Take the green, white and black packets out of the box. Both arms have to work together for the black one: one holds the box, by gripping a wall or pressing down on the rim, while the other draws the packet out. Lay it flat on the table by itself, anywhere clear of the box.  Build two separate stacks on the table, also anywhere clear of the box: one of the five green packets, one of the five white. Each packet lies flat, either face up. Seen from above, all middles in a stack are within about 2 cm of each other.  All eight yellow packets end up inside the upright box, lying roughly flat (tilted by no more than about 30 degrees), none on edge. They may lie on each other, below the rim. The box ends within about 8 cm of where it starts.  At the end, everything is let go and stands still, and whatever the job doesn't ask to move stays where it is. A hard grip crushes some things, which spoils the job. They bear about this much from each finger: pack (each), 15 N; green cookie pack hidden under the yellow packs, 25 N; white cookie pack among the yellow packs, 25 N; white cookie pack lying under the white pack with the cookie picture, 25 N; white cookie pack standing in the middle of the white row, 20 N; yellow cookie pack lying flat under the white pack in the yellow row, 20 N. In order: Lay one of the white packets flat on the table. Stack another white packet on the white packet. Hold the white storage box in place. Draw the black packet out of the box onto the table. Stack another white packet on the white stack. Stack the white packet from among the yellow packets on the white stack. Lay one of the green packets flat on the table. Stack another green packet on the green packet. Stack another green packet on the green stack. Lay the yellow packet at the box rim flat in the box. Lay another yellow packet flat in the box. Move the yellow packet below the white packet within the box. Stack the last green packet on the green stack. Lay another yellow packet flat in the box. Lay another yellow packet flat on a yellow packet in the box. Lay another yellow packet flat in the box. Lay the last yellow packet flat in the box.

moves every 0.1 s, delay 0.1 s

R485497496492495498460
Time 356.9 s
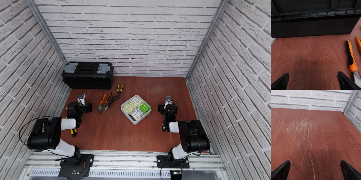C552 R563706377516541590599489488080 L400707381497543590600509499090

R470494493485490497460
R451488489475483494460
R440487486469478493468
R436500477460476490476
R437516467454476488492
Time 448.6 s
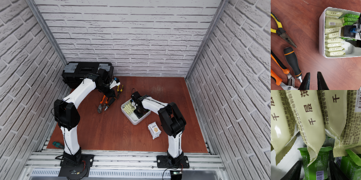C552 R511722361500599515576491564046 L460688382543589511564478426016

R500499500500501501495
R499499500500501501495
R499499500500501501495
R499499500500500501495
R499499501500500501495
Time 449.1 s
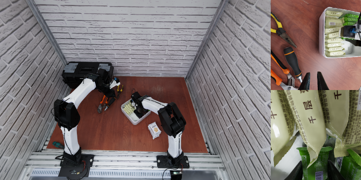C552 R511722361500599515577491564038 L460688382543589511564478426016

R500499501
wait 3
R499488501
R499477500
R499453501
R499430501
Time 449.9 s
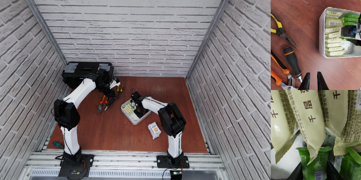C552 R511719361501599513577491564037 L460688382543589511564478426016

R514429513
R531438521499499502500
R553467531495499501500
R564490538493497500500
R563506541492494501500
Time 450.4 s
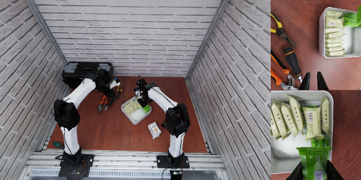C552 R523698375497598518580492559037 L460688382543589511564478426016

R558514542492492502500
R549520540493491503500
R543523537495491504500
R524534521496491503500
R509542507497492502500
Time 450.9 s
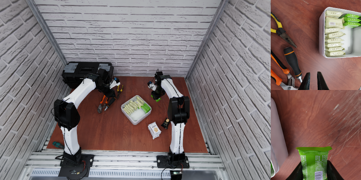C552 R546708393495599510579498561037 L460688382543589511564478426016

R499533500498494502500
R493522500500495502500
R493514504501496502500
R494513503501497502500
R495515501500497502500
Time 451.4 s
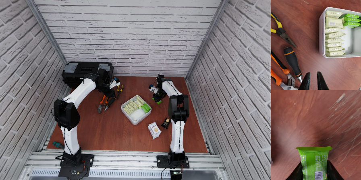C552 R547716393494599509577499563037 L460688382543589511564478426016

R495518499499497502500
R495515498499497501500
R495510499
R496506499
R496505499
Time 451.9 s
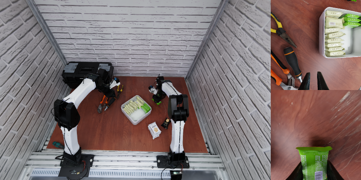C552 R547720393494599510577499564037 L460688382543589511564478426016

R496505498
R496505498
R496505497
R497504497
R498502498
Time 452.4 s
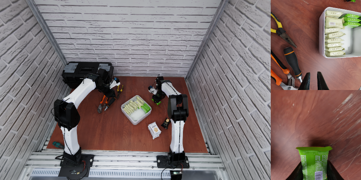C552 R546721392493599509576499565037 L460688382543589511564478426016

hold
hold
hold
R500493500500501500513
R500486500500501500513
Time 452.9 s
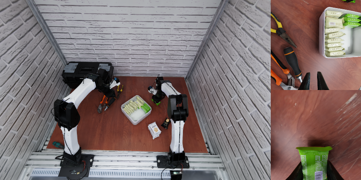C552 R546721392493599509575500566041 L460688382543589511564478426016

R500479500500501500508
R500471501
R498452499
R495436495
R478443476
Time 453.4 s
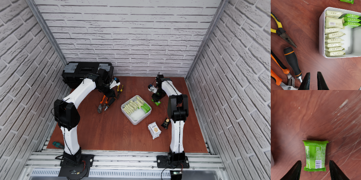C552 R545712394493599509575500566049 L460688382543589511564478426016

R462456457
R450475440498503500500
R446484441499504500500
R455491454502507500500
R462495466505509500500
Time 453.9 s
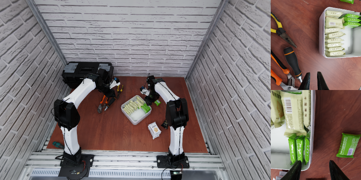C552 R524705373492600502572504569049 L460688382543589511564478426016

R479503484506509500500
R492509498507508500500
R501503508508507500500
R504496511508506500500
R503489512507505500500
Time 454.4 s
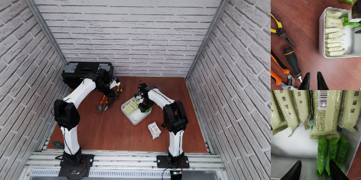C552 R518711366493600503574503567049 L460688382543589511564478426016

R504487510506504500500
R505488507506504500500
R504488507505503500500
R504488506505503500500
R504490504504502500500
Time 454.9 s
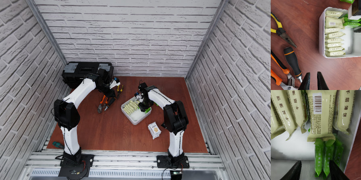C552 R518710368493600507576501565049 L460688382543589511564478426016

R503494503
R501498501
hold
R500502499
R500502499
R500502499
R500502499
R500502499
R500502499
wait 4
R501502500499501500460
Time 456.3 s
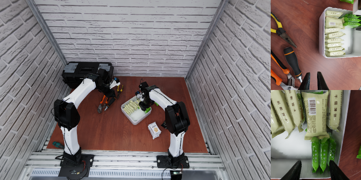C552 R519708368493599510577499564049 L460688382543589511564478426016

R502502500499501500460
R502504501499501500475
R502505500
R501509500
R500512499
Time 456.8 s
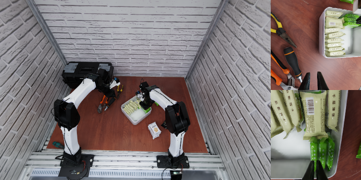C552 R519709368493599509577499563003 L460688382543589511564478426016

R500514500
R499515501
R499512501
R499509502
R499507501
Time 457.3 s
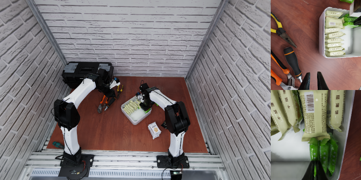C552 R520711368493599510577499563003 L460688382543589511564478426016

R499506501
R499506500
R500506500
R500505500
R500504500
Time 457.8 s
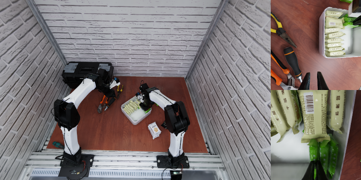C552 R520712369493599510577499563003 L460688382543589511564478426016

R500503500
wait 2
R493500494
R486498488
R480496483
R475493479
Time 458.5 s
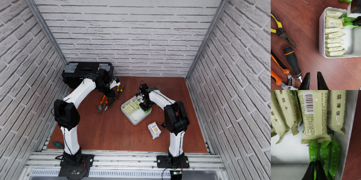C552 R518713368494599510578499562003 L460688382543589511564478426016

R479494480
R486495484
R495495490
R499494493
R504490498
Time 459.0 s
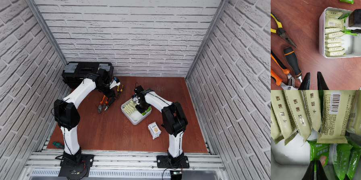C552 R512713364494599508577500563003 L460688382543589511564478426016

R509486502
R508486502
R505486502
R500487500
R498487499502498501500
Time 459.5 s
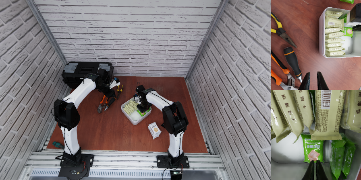C552 R515712364494600507579500562003 L460688382543589511564478426016

R498488500502498501500
R498489501
R498491501
R499494500
R499498500
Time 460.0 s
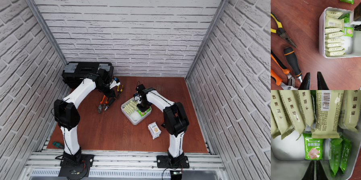C552 R515709365494599509578500563003 L460688382543589511564478426016

hold
hold
hold
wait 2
R500501500500500500540
R500501499500500500540
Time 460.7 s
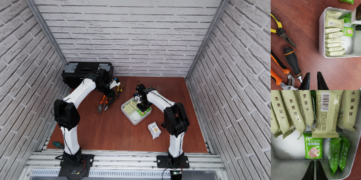C552 R515709365493599509578500563020 L460688382543589511564478426016

R500501500500500500533
R500501499500500500512
R500502499500500500506
hold
hold
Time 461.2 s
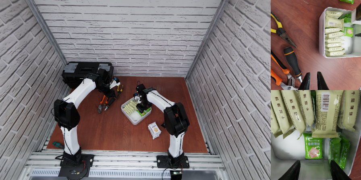C552 R515710364493599509578499563053 L460688382543589511564478426016

hold
R500509497503503496500
R499516494506505492500
R500525495506505492500
R501528501506505495500
R503523510506505498500
R503520514505504499500
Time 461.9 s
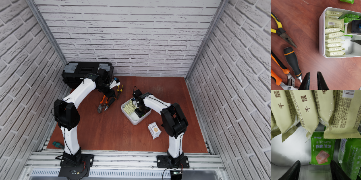C552 R513718360499599511578494563053 L460688382543589511564478426016

R502514513504503499500
R503512509502503498500
R505511505500503497500
R506510504500503497500
R507510503499503497500
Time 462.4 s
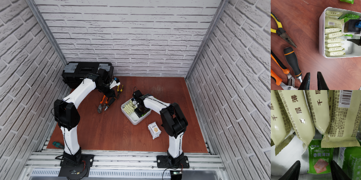C552 R512719362497599515578493562053 L460688382543589511564478426016

R507510503499503497500
R506510502499503497500
R506509501499502497500
R505508500498502498500
R504507499
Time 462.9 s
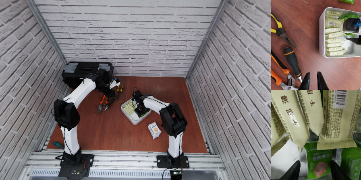C552 R513720364501599517579489560053 L460688382543589511564478426016

R502506497
R500504496
R499499497
R499499498
R499499497499499501495
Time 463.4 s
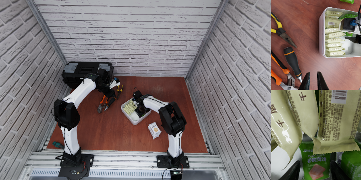C552 R514722364501599515580490560053 L460688382543589511564478426016

R499499498499499501495
R499498498499499500495
R500498498500500500495
R500498499500500500495
R500498499500500500495
